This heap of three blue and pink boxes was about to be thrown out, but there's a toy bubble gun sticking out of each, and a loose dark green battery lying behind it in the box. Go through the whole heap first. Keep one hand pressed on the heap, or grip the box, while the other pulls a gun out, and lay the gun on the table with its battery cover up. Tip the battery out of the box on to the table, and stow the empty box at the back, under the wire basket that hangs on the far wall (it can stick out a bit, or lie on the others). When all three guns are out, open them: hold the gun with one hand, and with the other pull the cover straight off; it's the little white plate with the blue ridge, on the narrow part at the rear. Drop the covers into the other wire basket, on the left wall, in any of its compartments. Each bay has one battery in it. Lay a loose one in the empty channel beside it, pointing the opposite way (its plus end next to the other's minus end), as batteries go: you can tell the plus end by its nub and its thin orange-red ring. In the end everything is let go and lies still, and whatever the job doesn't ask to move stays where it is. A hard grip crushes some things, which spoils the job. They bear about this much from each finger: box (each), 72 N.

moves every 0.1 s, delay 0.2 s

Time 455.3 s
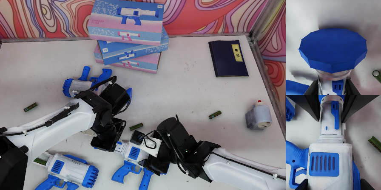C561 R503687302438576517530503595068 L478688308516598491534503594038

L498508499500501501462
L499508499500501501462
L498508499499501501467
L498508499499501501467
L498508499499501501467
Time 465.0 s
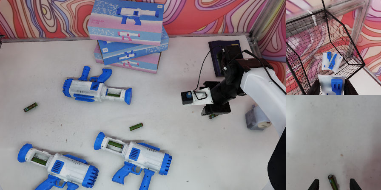C561 R553674336475597503486494599041 L377607369425546547555504584034

R537514492490490486500 L479484512506501504490
R537514491490489486500 L482484512506501503490
R537514491490488485500 L488485511506502502490
R539514496490488485500 L488485512507502502490
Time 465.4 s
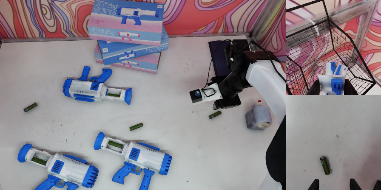C561 R563675341485599503476494597041 L370607372423544546554506584034

R534514492490491487500 L489487509506502502490
R523522485489492490500 L492485507506501502490
R513528481488493492500 L497483507507501502490
R508532480488494493500 L500483507508501502490
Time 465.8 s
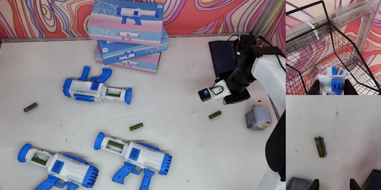C561 R572676346495600505467494594041 L366607373424545546555507583034

R507534479488495494500 L500485505507501502490
R505532477488497495500 L500486505507501502490
R503528477488497496500 L500486504506501502490
R501527477488498497500 L500487503506501502490
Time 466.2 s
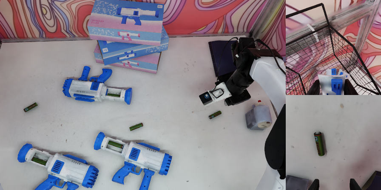C561 R574680347499600505463495593041 L366607374424544547555506583034

R501527476488498497500 L500488501505500501490
R501528475487499497500 L501490499504500501490
R500528474487499497500 L501488497503500501490
R501525475487499497500 L501490497
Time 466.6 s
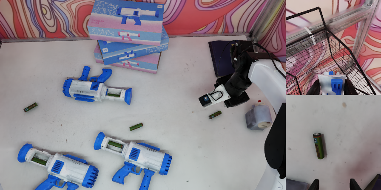C561 R574683347499600506461495592041 L365606376424542549556504583034

R501522475488499497500 L501491496501500500515
R501519475488499497500 L501492496501500500515
R501518474487499497500 L501494496501500500514
R501517474487499497500 L501496497
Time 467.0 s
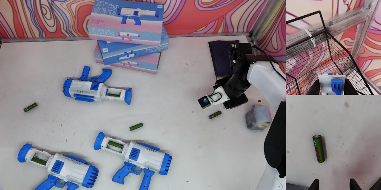C561 R574685347499600506461495592041 L365605376423541550556503583041

R501517474487499497500 L501499498
R501515476488499497500 L500503500
R500510481490499498500 L500504500
R500504488494500499500 L500504500
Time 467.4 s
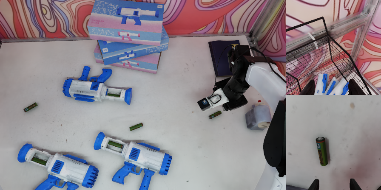C561 R574688344501600502461499592041 L366603375423539551556502583048

R500500494 L500503501
R500499498 L500503501
L500503501
L500502501
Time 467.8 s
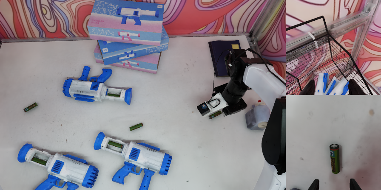C561 R574689340502600495461506592041 L366603375423540550556502583048

L500502501
R500499502 L500502501
L500502501
L500502501
L500502501
L500502501
L500502501
L500502501
L500502501
L500502501
L500502501
L500502501
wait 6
